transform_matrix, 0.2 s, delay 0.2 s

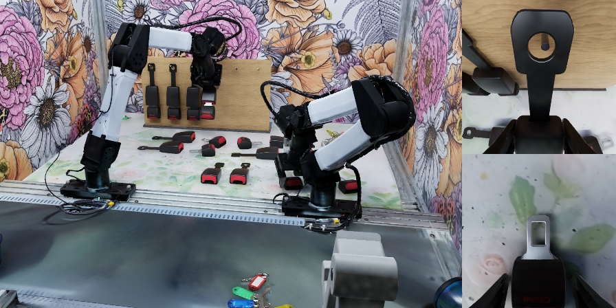R 130 -228 19, 34 11 -94, 30 -95 0, 67. L 499 91 197, 70 2 -71, 2 -100 0, 47. Camera -1079 -254 595, 91 16 -38, 17 -99 0
right matrix: 0.892 0.301 0.336 0.130 0.282 -0.954 0.106 -0.228 0.353 0.000 -0.936 0.019; gripper: 0.067
left matrix: 0.709 0.020 0.705 0.499 0.011 -1.000 0.017 0.091 0.705 -0.004 -0.709 0.197; gripper: 0.047

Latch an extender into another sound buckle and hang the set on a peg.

right matrix: 0.889 0.287 0.357 0.133 0.269 -0.958 0.099 -0.227 0.370 0.008 -0.929 0.019; gripper: 0.068
left matrix: 0.719 0.020 0.694 0.502 0.008 -1.000 0.020 0.089 0.695 -0.009 -0.719 0.189; gripper: 0.002
